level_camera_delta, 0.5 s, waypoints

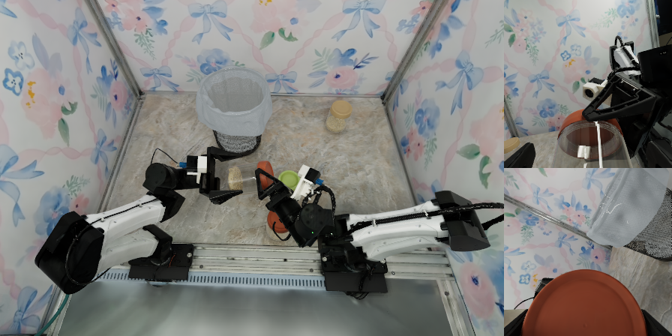R 32 604 337, -50 -1 86, 37 90 23, 86. L -42 576 334, 96 -26 -5, 1 22 -98, 94. Camera 884, -1 85 52, 100 1 0

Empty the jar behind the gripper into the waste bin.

R495452491501499510459 L501498498502500499500
